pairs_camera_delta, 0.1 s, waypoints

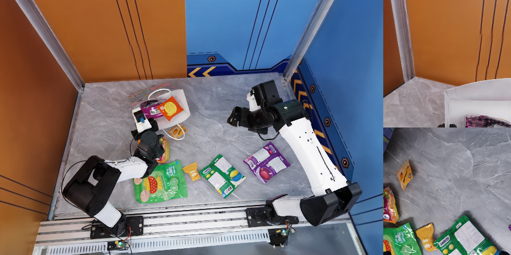R 180 -15 817, -33 12 94, 93 23 30, 84. L -218 -50 889, -49 -77 41, 87 -42 24, 3. Camera 954, -1 -51 -86

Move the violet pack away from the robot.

R: position x=+75 y=+66 z=+23 rotation rx=-1.0 ry=+0.3 rz=-21.1 grip=+7 | L: position x=-1 y=+0 z=-1 rotation rx=+0.2 ry=+0.0 rz=-0.3 grip=-3
